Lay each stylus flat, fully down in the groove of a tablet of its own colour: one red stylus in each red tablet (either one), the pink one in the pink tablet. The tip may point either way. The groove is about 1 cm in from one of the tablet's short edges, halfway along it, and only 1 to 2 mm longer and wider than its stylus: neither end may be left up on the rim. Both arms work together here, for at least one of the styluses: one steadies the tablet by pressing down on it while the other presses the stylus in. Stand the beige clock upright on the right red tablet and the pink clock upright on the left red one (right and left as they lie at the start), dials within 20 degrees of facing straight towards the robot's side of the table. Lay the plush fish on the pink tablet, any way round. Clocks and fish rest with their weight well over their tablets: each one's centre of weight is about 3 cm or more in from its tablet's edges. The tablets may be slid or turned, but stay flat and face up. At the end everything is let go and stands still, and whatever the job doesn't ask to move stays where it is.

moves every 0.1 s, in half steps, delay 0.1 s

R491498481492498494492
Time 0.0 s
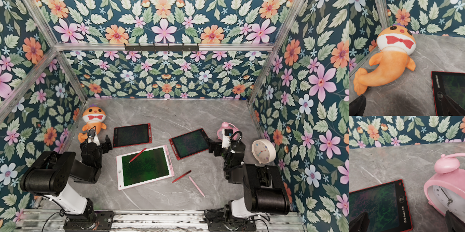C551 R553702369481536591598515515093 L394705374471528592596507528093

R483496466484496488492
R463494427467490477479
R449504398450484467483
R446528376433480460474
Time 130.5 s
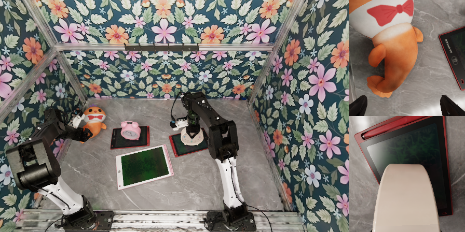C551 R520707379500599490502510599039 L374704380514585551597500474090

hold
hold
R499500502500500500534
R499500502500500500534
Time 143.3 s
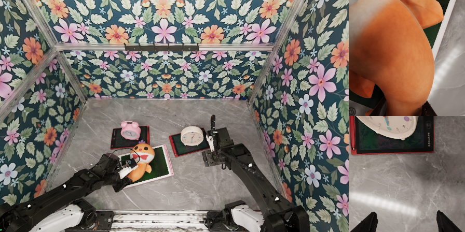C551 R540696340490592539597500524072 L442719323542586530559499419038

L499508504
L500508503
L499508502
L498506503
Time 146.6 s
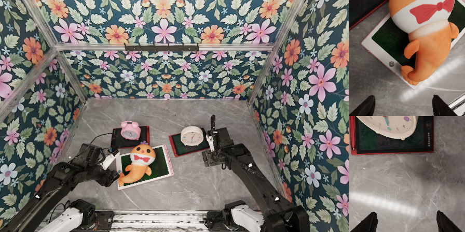C551 R540696340490592539597500524072 L424698323522591535588498452071

L454486524501452506500
L473482520505472503500
L487480518507486500500
L493478517507492500500
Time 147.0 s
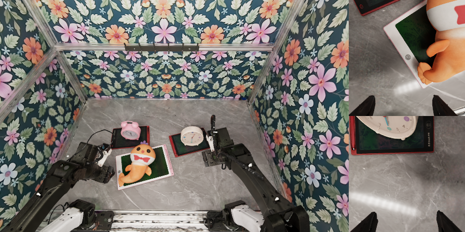C551 R540696340490592539597500524072 L419699324513593536595499468071

L496478517509494501500
L497478518509496501500
L498484513507496500500
L500490510
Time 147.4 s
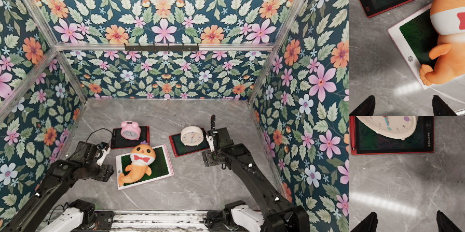C551 R540696340490592539597500524072 L418697325511592538596500471071

L501496506
L501496506
L501498506
L502498504
L502498504
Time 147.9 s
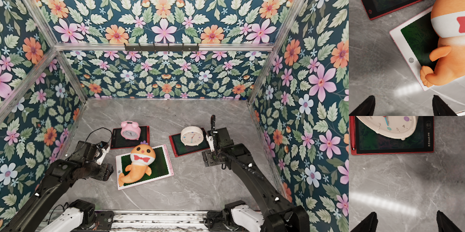C551 R540696340490592539597500524072 L418697326511592539596500472071

hold
hold
hold
hold
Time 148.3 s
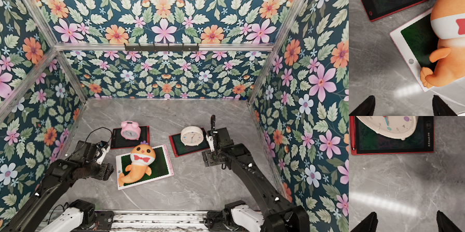C551 R540696340490592539597500524072 L419696326511591539596500472071

hold
hold
hold
hold
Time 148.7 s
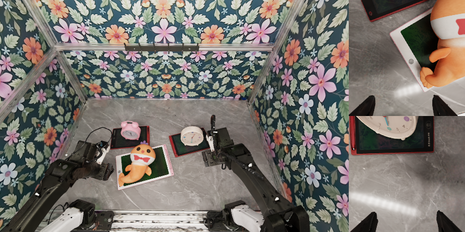C551 R540696340490592539597500524072 L419696326511591539596500472071

hold
hold
hold
hold
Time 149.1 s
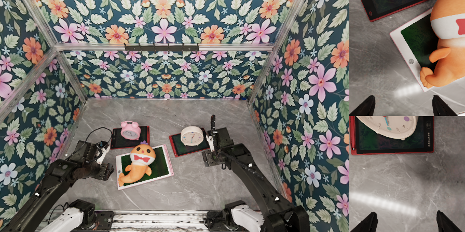C551 R540696340490592539597500524072 L419696326511591539596500472071

hold
hold
hold
hold
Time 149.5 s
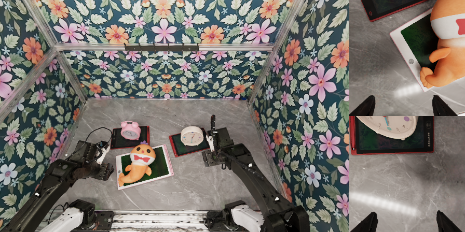C551 R540696340490592539597500524072 L419696326511591539596500472071

done
